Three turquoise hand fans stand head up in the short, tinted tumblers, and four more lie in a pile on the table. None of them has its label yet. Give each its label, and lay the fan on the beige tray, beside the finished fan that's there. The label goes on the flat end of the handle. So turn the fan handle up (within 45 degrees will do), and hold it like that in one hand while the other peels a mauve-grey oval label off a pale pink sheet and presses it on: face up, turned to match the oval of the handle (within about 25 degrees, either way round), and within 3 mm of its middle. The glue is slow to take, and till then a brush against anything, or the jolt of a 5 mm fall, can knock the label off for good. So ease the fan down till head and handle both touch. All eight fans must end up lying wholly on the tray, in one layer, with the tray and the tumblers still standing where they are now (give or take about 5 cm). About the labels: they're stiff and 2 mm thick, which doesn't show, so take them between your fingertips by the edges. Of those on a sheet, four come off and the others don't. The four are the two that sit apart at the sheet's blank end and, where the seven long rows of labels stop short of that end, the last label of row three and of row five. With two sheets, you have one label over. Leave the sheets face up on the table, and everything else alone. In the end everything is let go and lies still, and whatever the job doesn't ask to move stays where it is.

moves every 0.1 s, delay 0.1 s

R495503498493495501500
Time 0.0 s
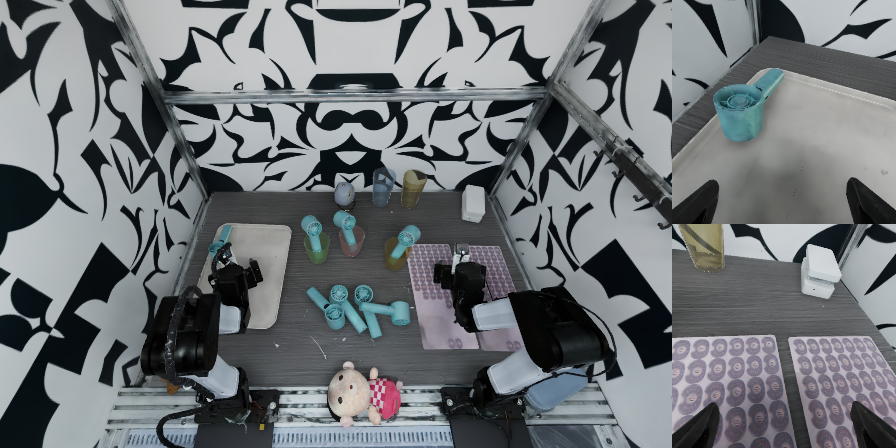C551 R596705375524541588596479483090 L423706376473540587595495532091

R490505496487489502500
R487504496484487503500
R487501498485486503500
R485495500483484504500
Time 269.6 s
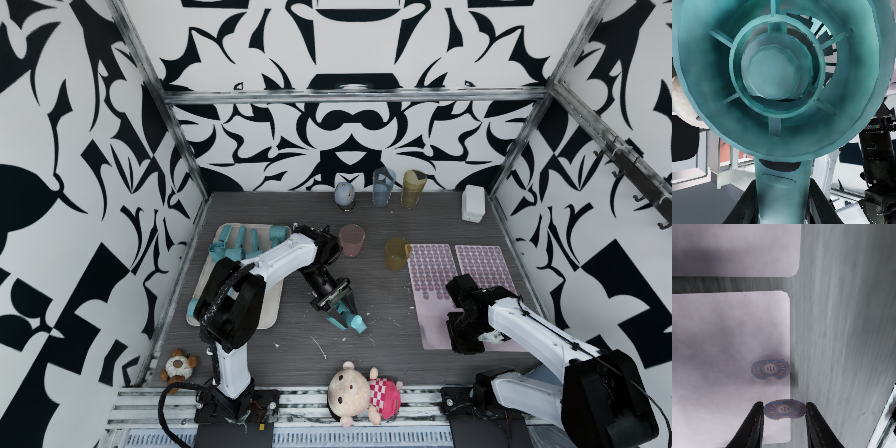C551 R583715316502600497500497400027 L512687321560556443572493569031

R498487503 L498486503500495498490
R498490503 L499486504501497497490
R498490504502498500500 L499486504502497497490
R498491505503498500500 L498487504502498497490
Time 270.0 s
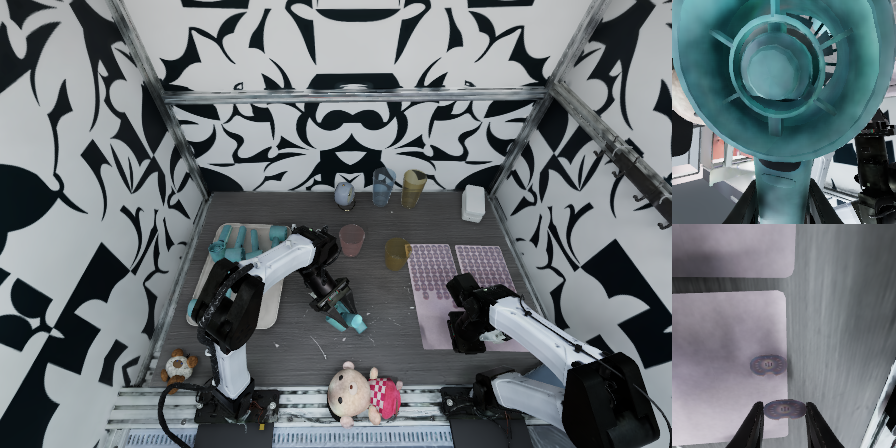C551 R584714316502600496501496400027 L511686321562555444570495572031

R498491505503498500500 L499488503502498498490
R498492504503499500500 L500491502
R499495502 L500494501
L500497501
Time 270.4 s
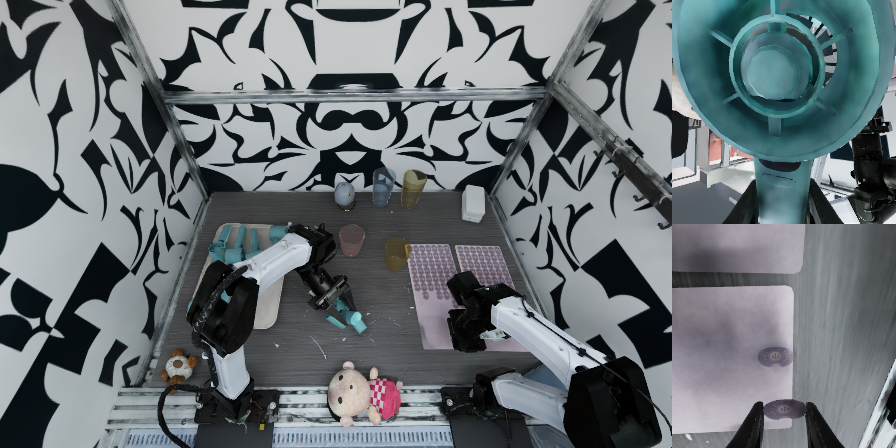C551 R583712317501600498502498400027 L511684321564555446568492573031

L500498501
hold
R497493501501496499500
R494485502502492499500
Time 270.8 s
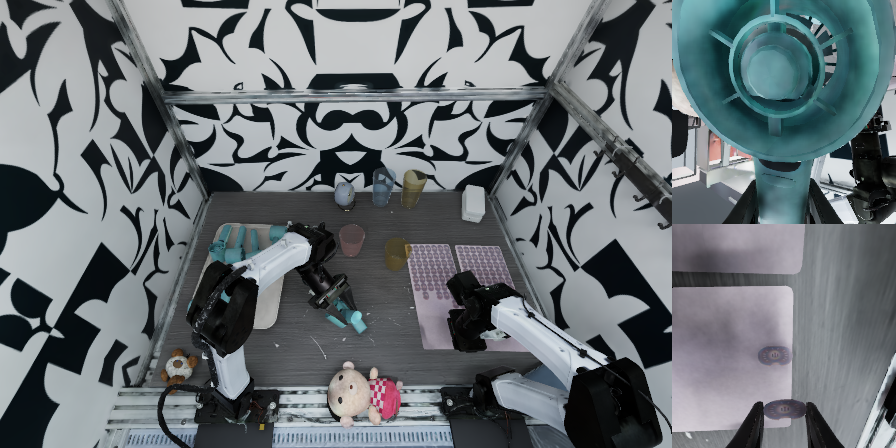C551 R583712317502600498502498400027 L511683322564554446568492573031

R489480504504486499500
R487479503505482498500
R485483501505478497500
R484485501505477497500
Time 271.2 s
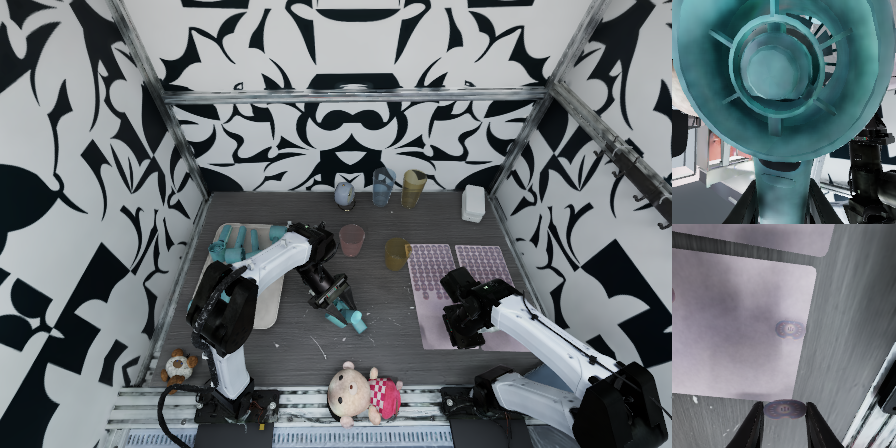C551 R579705319503600504518504402027 L511683322564554446568493573031

R483485501506476497500
R483485502506476497500
R482484502506475496500
R483484502506475496500
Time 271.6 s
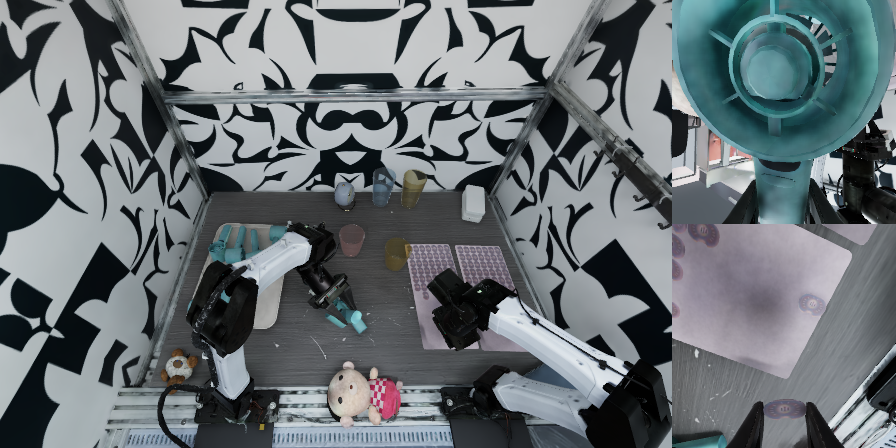C551 R572700318503599511543508410027 L511683322564554446568493573031

R482484502506475496500
R482486502506475496500
R482486502506475496500
R481486503507475496500
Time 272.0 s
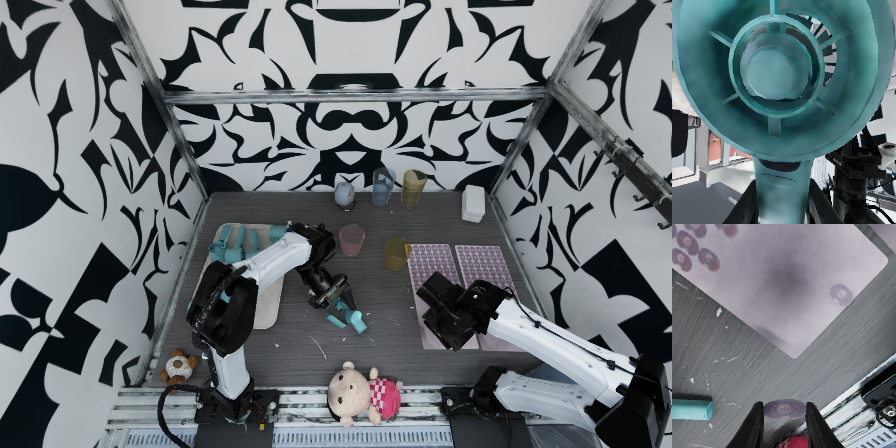C551 R565695318502598518566513426027 L511683322564554446568493573031

R481485503507475496500
R480485503507475496500
R479485503507475495500
R479485503507474495500
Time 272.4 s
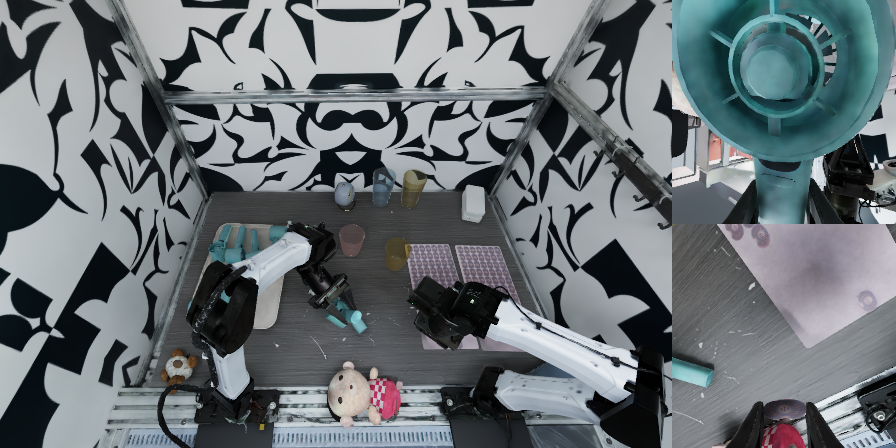C551 R558689318499597525583515447027 L511683322564554446568493573031

R478485503508474496500
R478485503508474496500
R477485503508474496500
R476484503508474496500
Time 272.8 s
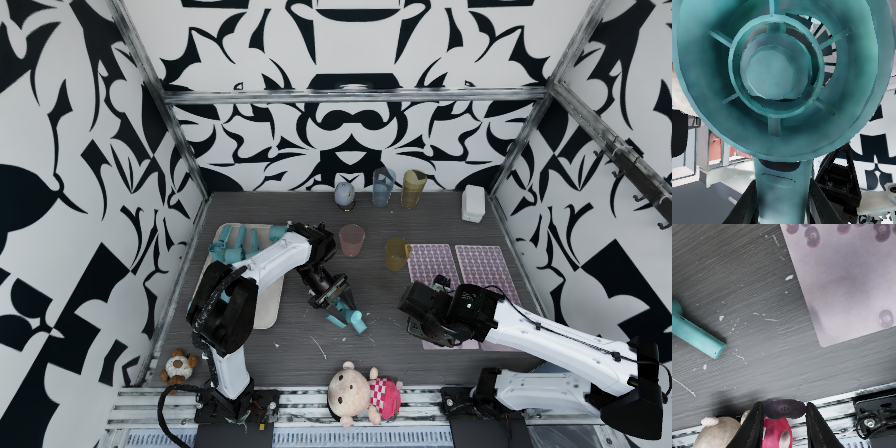C551 R551684317495595531595514472027 L511683322564554446568493573031

R476484503508474496500
R475484503509474496500
R475485502509473496500
R474485502509473496500
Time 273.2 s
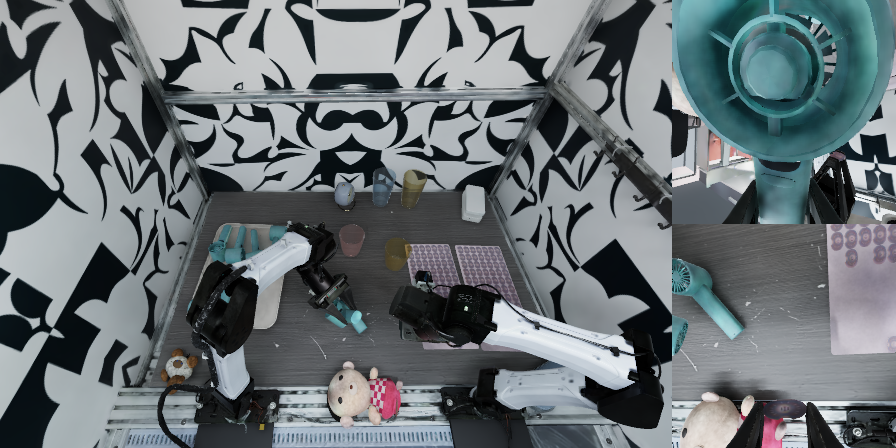C551 R544679316490593535599511499027 L511683322564554446568493573031

R473484502509473496500
R471483502509474497500
R471483502509474497500
R471484502510473497500
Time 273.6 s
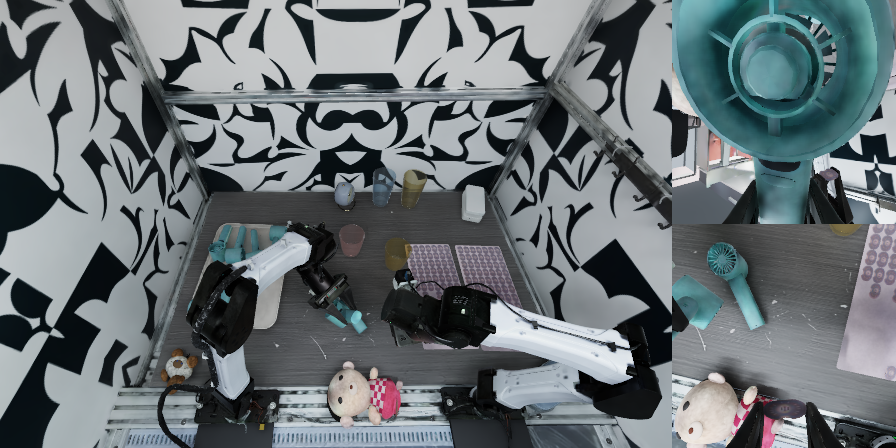C551 R537674315484591538596505526027 L511683322564554446568493573031

R470484502510473497500
R468484502510473497500
R466484502510473498500
R465484502510473498500
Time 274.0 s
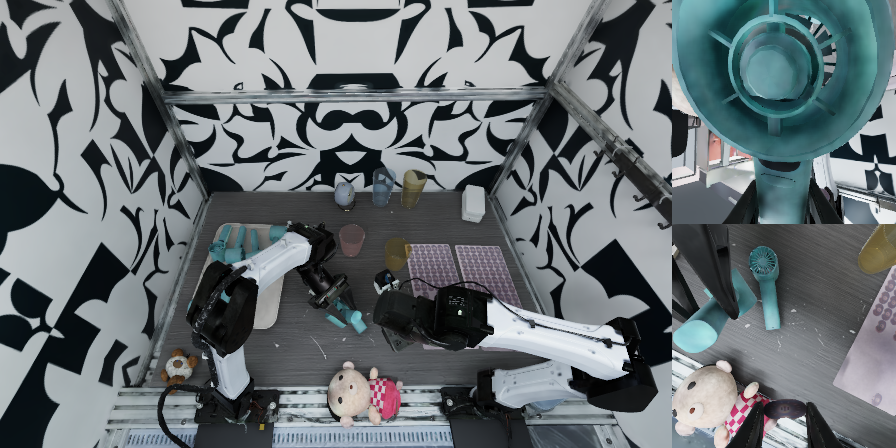C551 R531669314479589540586497551027 L511683322564554446568493573031

R464485502510473499500
R463486503510473499500
R470490503508480501500
R471493504507483501500
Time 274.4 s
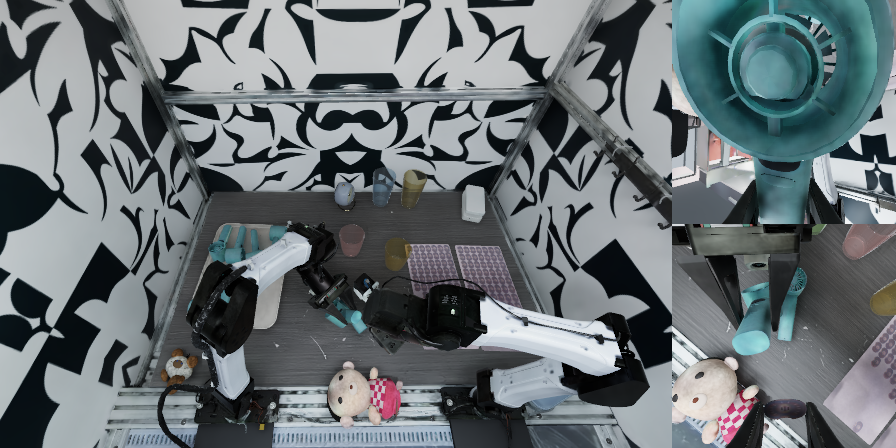C551 R523666314473588540570489571027 L511683322564554446568493573031

R471494504506485502500
R472495504505488503500
R474497504504491504500
R476498504503493505500
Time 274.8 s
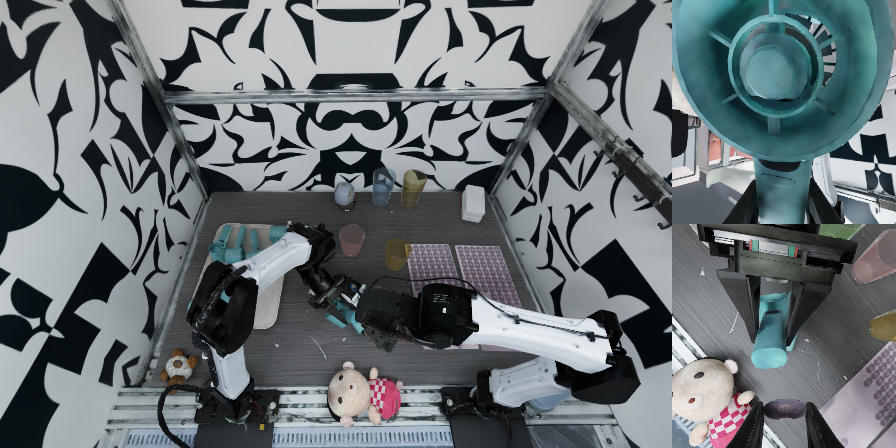C551 R519665314471587540560483579027 L511683322564554446568493573031

R477499505502494506500
R479501505501496506500
R481504506500498506500
R484508505499500505500
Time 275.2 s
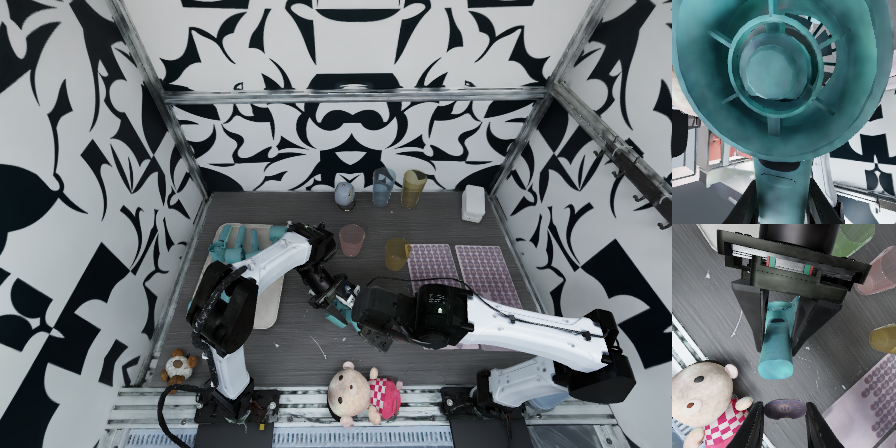C551 R517665315468586541556482581027 L511683322564554446568493573031

R485509504499500504500
R487509503499500504500
R488506503499500504500
R489505503499500504500
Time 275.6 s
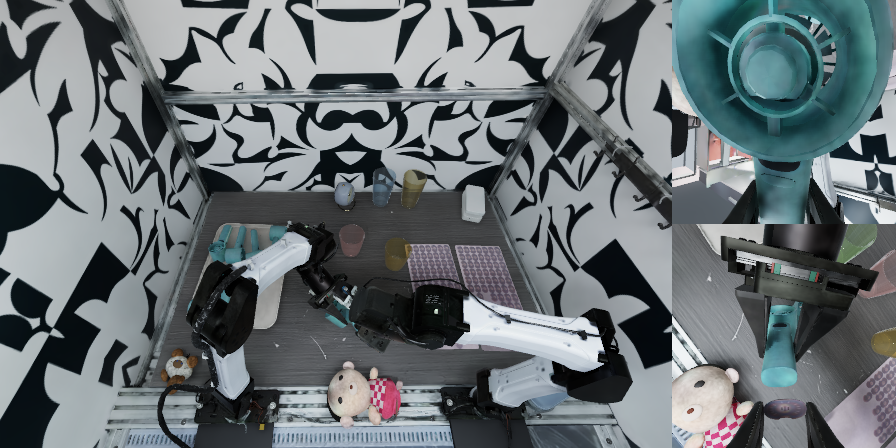C551 R515666315468585541555482581027 L511683322564554446568493573031

R489504503499500504500
R489504503499500504500
R490504503499500503500
R493503502
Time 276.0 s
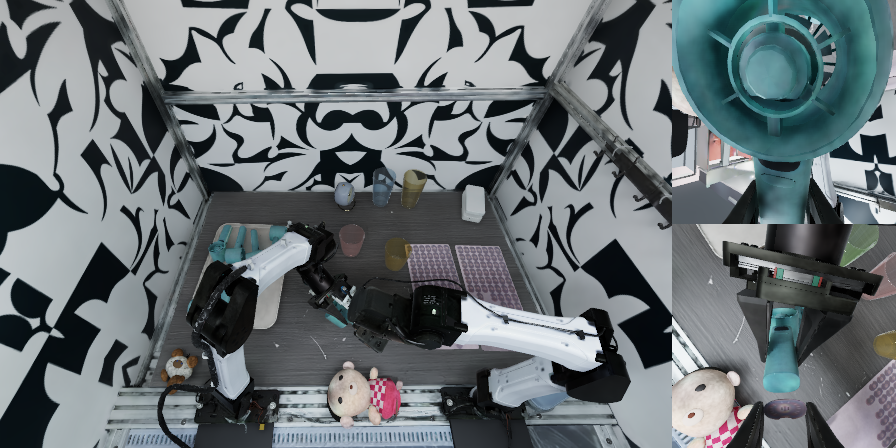C551 R514667316467585541556483581027 L511683322564554446568493573031

R496501501
hold
hold
hold
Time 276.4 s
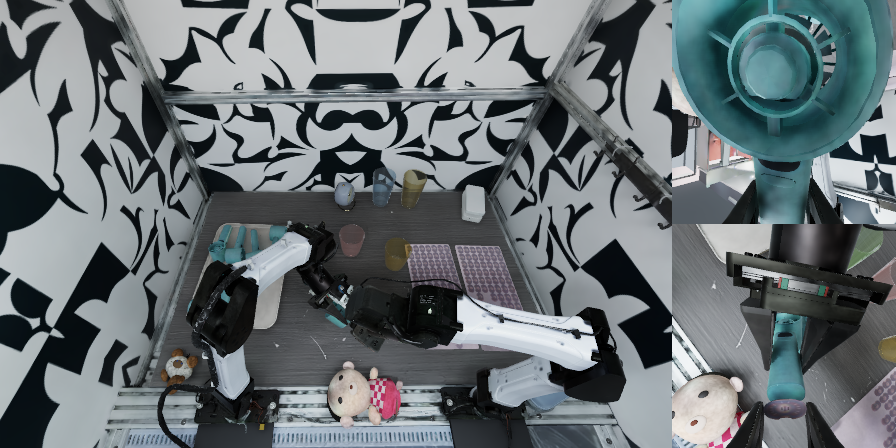C551 R512668316465584540556484581027 L511683322564554446568493573031

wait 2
R502501500
R503503500500500501500
R502504500
R501503501
R498498502
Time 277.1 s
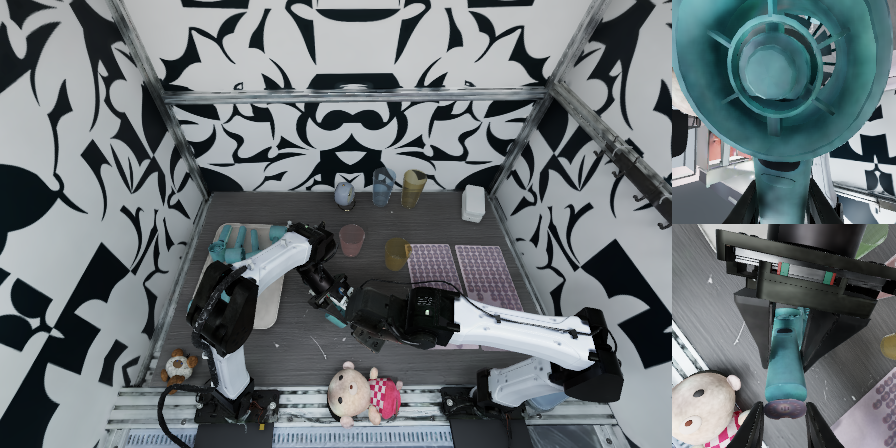C551 R513670316467585540556484581027 L511683322564554446568493573031

R497497502
R497497502
R498498502500500502500
R499498501
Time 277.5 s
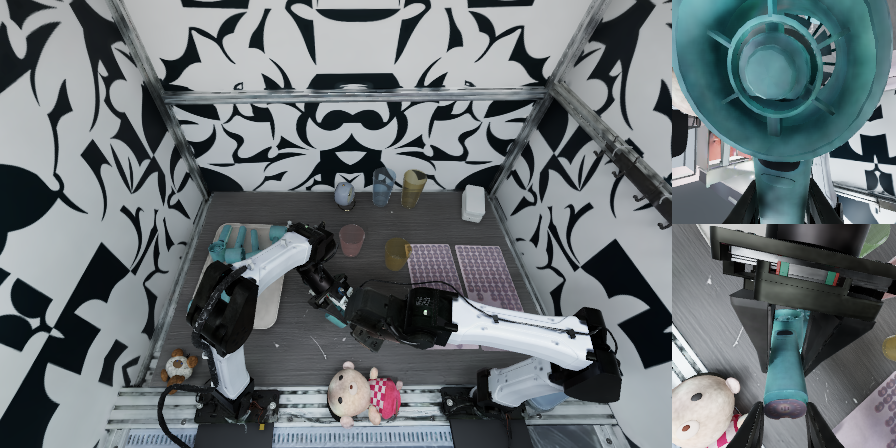C551 R513671317466585540556484581027 L511683322564554446568493573031

R499497501
R499497500
R499497500
R499497500
R499497501
R499497500
R499497500
R499497500
R499497500
R499497500
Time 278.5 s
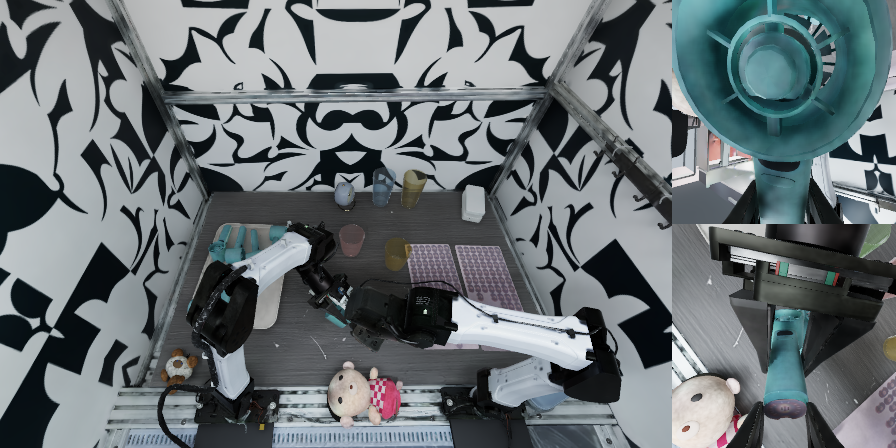C551 R513671317466585540556485581027 L511683322564554446568492573031

R500498500
hold
hold
hold
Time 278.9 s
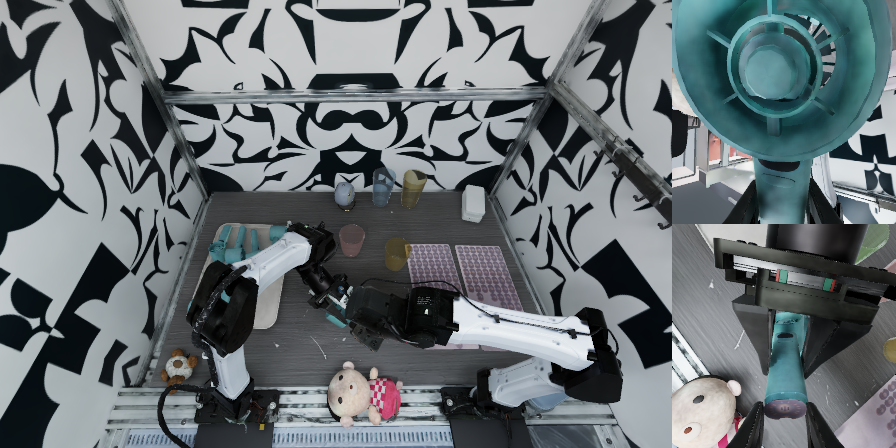C551 R512671317464584540556485581027 L511683322564554446568492573031

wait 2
R500502501
R498502502
R498503502
R498504503
R498504502
R498505502
R498505501
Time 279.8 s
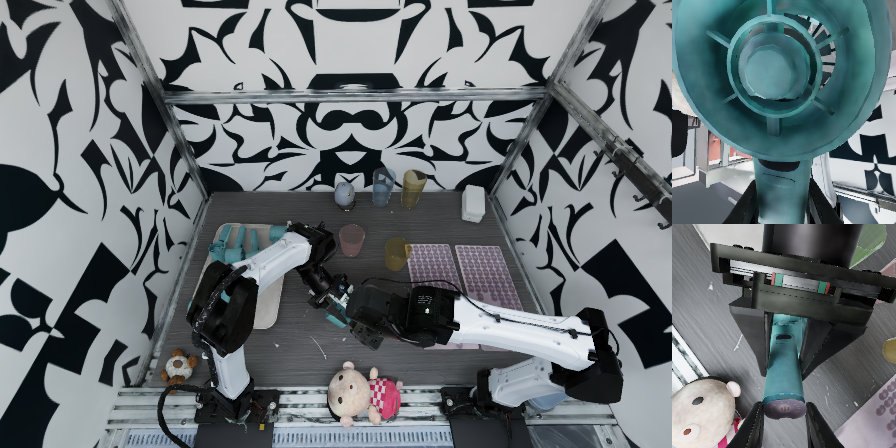C551 R512670317464584540557485581027 L511683322564554446568492573031

R499505501
R499505500
R499505500
R499504500
R499504500
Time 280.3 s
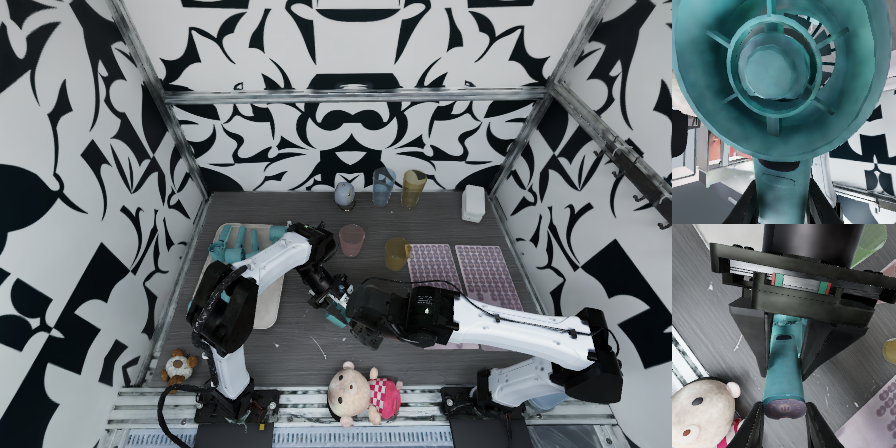C551 R512671317464584540556485581027 L511683322564554446568492573031

R499504500
R499503500
R500502500
R500502500
hold
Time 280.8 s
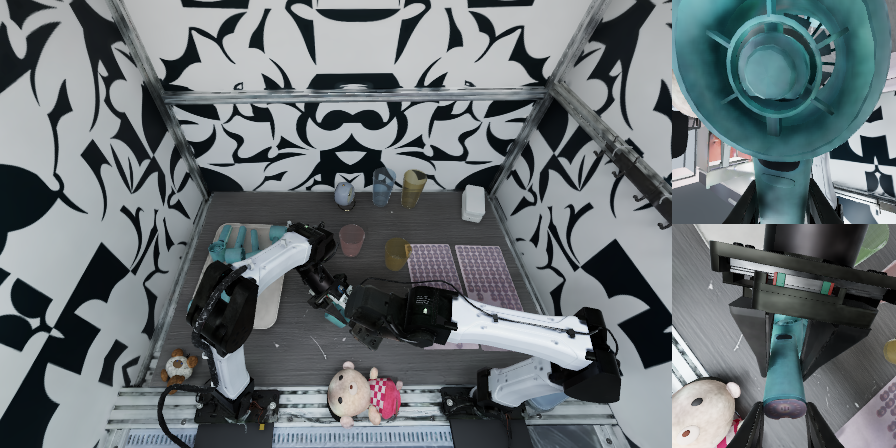C551 R512671317464584540556485581027 L511683322564555446568493573031

hold
R500501500500500499514
R500501500500500499509
R500501500500500500505
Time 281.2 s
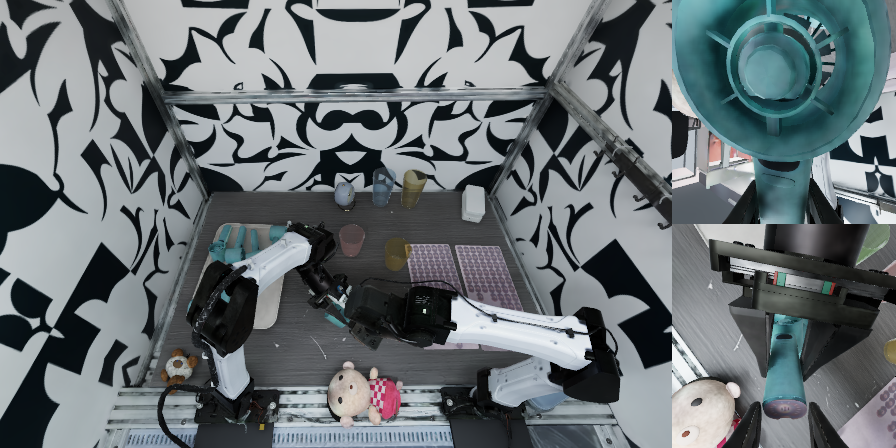C551 R512672318465585540556485581035 L511683322564555446568493573031

R501497500
R501496500
R501496500
R501496500
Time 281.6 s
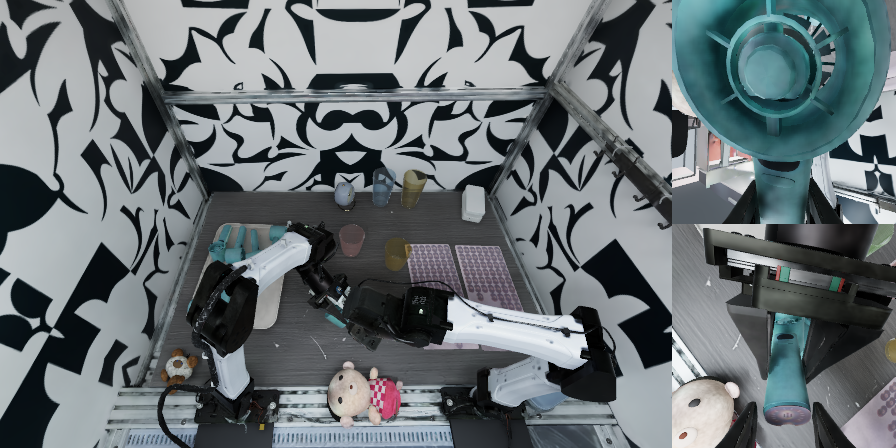C551 R512673318466585540556484581037 L511683322564555446568493573031

R501496500501500501505
R501496500501500501505
R500497500
R500498500
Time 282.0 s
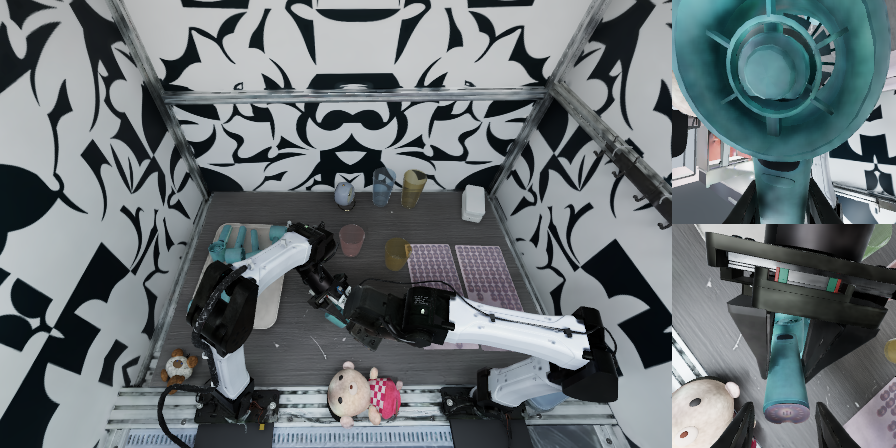C551 R512672317465585540556485581041 L511683322564555446568493573031

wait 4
R504495498500501499500
R508491495
R509483492
R509475491500501500500
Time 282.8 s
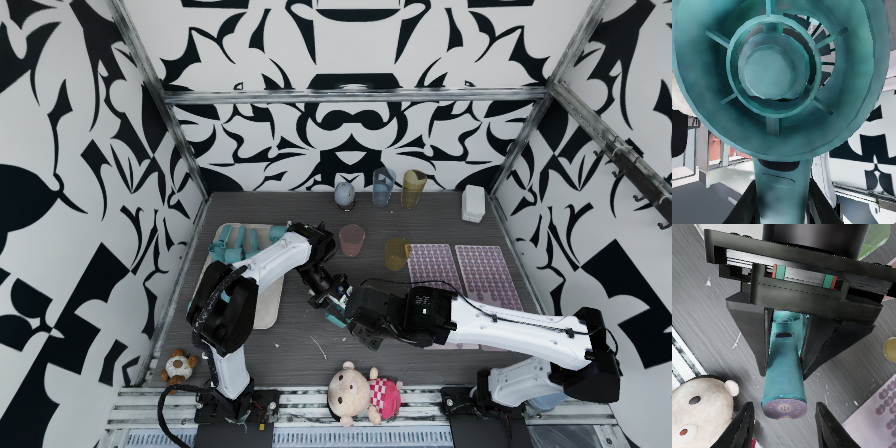C551 R513671317466585540556484581041 L511683322564555446568493573031

R517486491498496498500 L485504500506505504490
R528503493496491494500 L470509501512510508490
R527511494496491493500 L471509501512509508490
R529519496495491491500 L463510504515510510490
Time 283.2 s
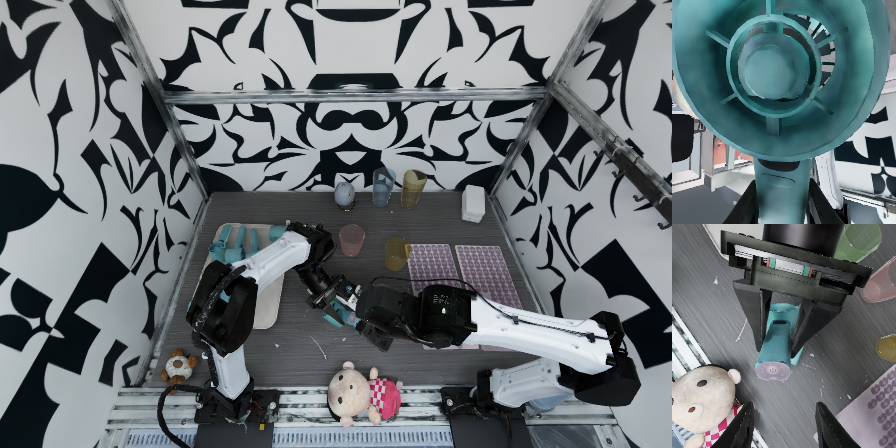C551 R517667315464585539553484583041 L508684322561558446571491570031

R529523497494490490500 L457510506519512511490
R525520497494492492500 L463507505517511510490
R527519496494491492500 L458507507519512511490
R529520495494489492500 L454509507520514513490
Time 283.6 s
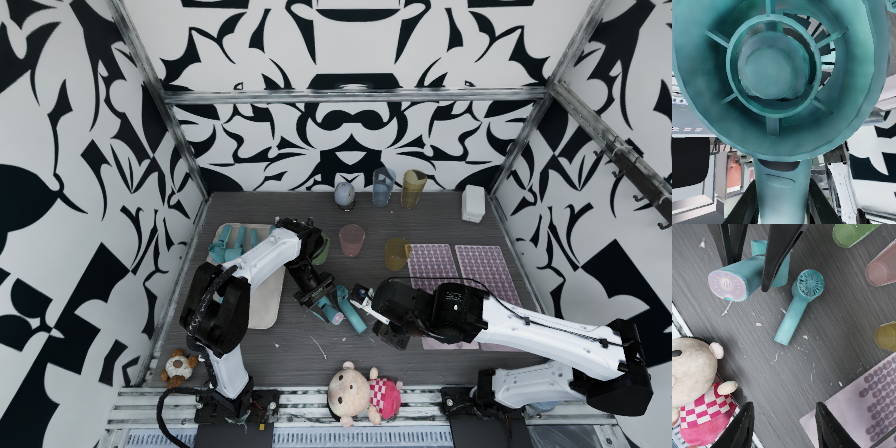C551 R526672316468588534546484587041 L499687324552569450577488563031

R525518496494491493500 L461508507516511511490
R527519496494490492500 L458509508517512512490
R529521495493489492500 L455511508518513513490
R537526495492488490500 L449512511520515515490
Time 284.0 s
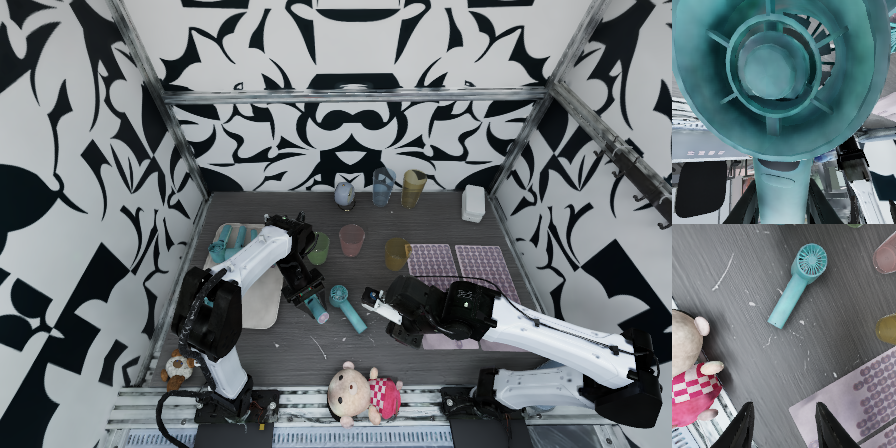C551 R534677317471591530540483590041 L490688328543579457583484554031

R539527495492487490500 L446512513521515516490
R538526494492486490500 L445513515522516516490
R538526493492486490500 L445514516522517517490
R538526492491485491500 L445513519522518517490
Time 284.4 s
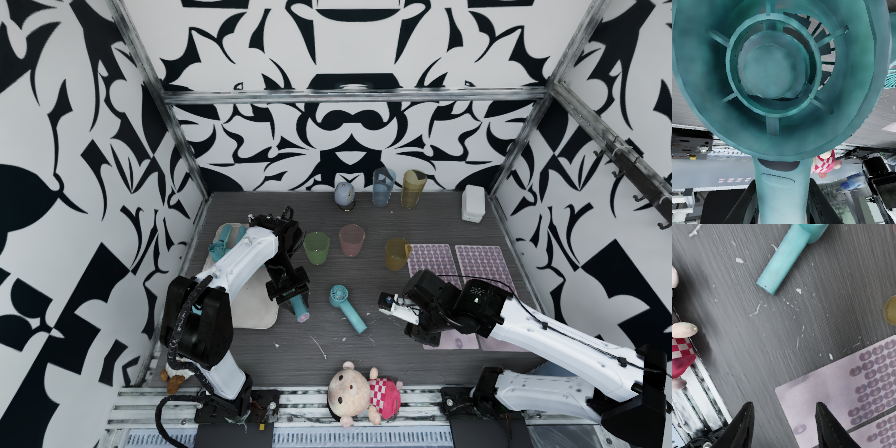C551 R547684319477594524531484594041 L477690331530590467590485542031

R538526491491485491500 L446512522523518517490
R537526491491485491500 L445511523523518518490
R537525490491484491500 L445510524523518519490
R537525491490484491500 L445509526523518519490
